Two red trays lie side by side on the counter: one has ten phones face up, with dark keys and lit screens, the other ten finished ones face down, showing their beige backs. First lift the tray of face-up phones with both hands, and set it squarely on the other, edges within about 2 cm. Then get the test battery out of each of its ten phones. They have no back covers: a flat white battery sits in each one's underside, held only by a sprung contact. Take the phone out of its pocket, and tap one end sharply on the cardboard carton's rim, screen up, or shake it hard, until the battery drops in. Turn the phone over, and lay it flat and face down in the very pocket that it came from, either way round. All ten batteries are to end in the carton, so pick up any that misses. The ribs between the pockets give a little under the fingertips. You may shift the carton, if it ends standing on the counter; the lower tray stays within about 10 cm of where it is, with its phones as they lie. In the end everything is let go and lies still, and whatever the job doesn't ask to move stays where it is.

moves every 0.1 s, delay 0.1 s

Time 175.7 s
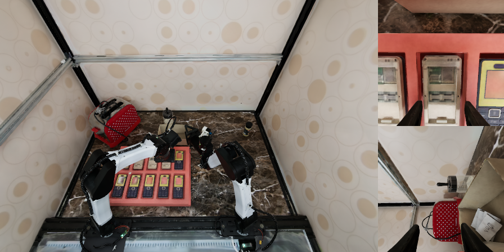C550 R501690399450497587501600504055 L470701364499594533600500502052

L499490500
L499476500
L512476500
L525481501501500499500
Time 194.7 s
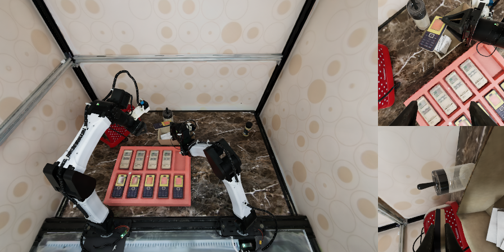C550 R478693411459521589500597477014 L444652379532586540578500438064

R502506498
R502505498
R501503498
R501501499
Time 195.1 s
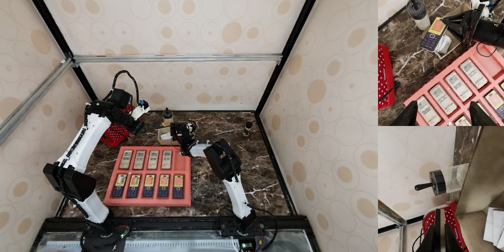C550 R479695410459522589499597475014 L444652379532586540578500438064

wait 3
R500498500
R500498500
R500498500
R500498500
R500498500
R499498500
R499498500511495480490
R499498500521489459490
R500498500529485442490
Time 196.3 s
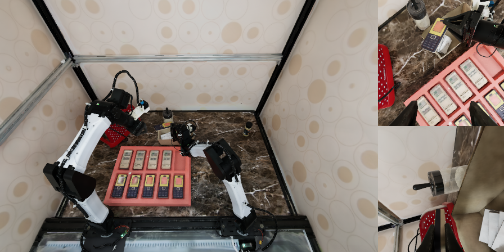C550 R479695410460523589509597479014 L444652379532586540578500438064

R499498500533482433490
R499498500515492471490
R501502500495502508490
R505510501476511537490
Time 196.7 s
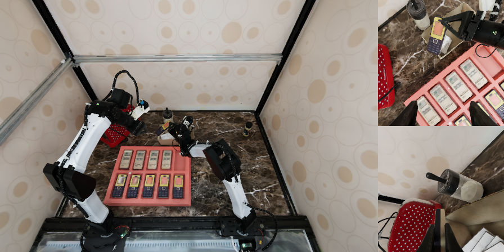C550 R479692411456516588548588507014 L444652379532586540578500438064

R504509501468515556490
R502505500485507525490
R500502499504497489490
R500501499520489458490
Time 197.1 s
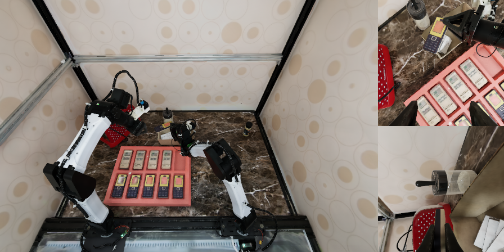C550 R480694411459521589519597486014 L444652379532586540578500438064

R500501500528485441490
R500501500512493474490
R501504500493503509490
R505511501475511538490
